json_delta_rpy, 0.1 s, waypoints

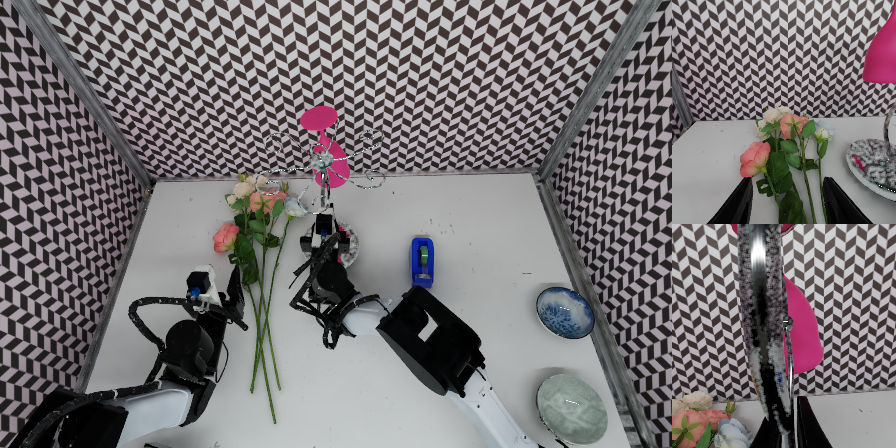R 490 31 194, 98 -5 21, -5 -100 -4, 10. L 356 243 173, 100 -4 -3, -4 -100 -1, 49. Camera 2 -15 868, 55 3 -83, 0 -100 -4

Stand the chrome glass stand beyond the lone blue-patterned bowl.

{"right": {"position": {"x": 0.5, "y": -2.0, "z": 32.3}, "rotation": {"roll": -0.2, "pitch": 0.7, "yaw": 0.0}, "grip": 0.00}, "left": {"position": {"x": 0.0, "y": 0.1, "z": -0.5}, "rotation": {"roll": 0.1, "pitch": 0.1, "yaw": 0.4}, "grip": 0.53}}
